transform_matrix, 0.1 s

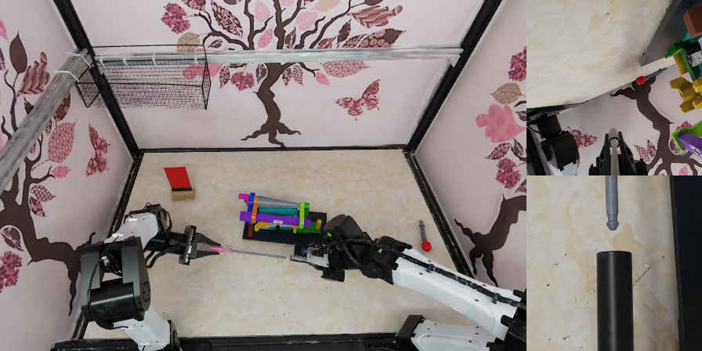R 206 -82 120, 31 46 -83, 95 -16 27, 15. L 252 196 115, 5 -89 -46, 91 -15 38, 16. Camera -126 64 894, 64 -1 -77, -3 -100 0
right matrix: 0.013 0.950 0.312 0.206 0.870 -0.165 0.464 -0.082 0.493 0.265 -0.829 0.120; gripper: 0.015
left matrix: 0.403 0.914 0.045 0.252 0.435 -0.148 -0.888 0.196 -0.805 0.377 -0.458 0.115; gripper: 0.016

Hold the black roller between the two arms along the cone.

right matrix: 0.017 0.953 0.302 0.202 0.873 -0.161 0.460 -0.087 0.487 0.257 -0.835 0.118; gripper: 0.000
left matrix: 0.384 0.923 0.034 0.252 0.455 -0.157 -0.876 0.201 -0.803 0.352 -0.480 0.113; gripper: 0.000
